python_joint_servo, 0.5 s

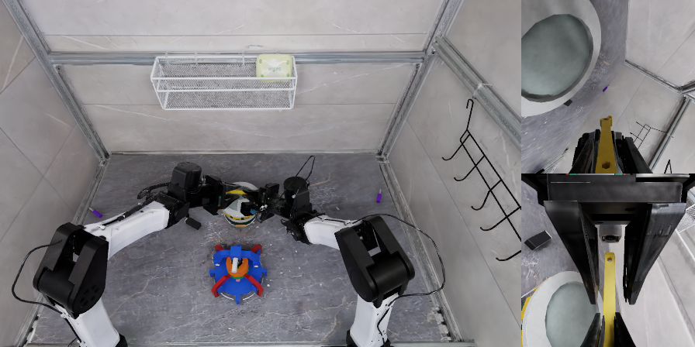R joints 25 105 54 37 -31 -64, 420 -22 164, 54 81 -22, 56 -15 81, 10. L joints -26 103 69 3 28 -97, 421 14 172, 47 -76 -46, 56 -15 81, 24. Camera -120 -51 885, 65 -1 -76, -2 -100 0
right.servo_j([0.431, 1.837, 0.937, 0.654, -0.549, -1.122])
right.gripper.move(0.010)
left.servo_j([-0.457, 1.791, 1.199, 0.052, 0.496, -1.695])
left.gripper.move(0.024)

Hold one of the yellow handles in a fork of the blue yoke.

right.gripper.move(0.000)
left.servo_j([-0.454, 1.795, 1.200, 0.051, 0.506, -1.688])
left.gripper.move(0.013)
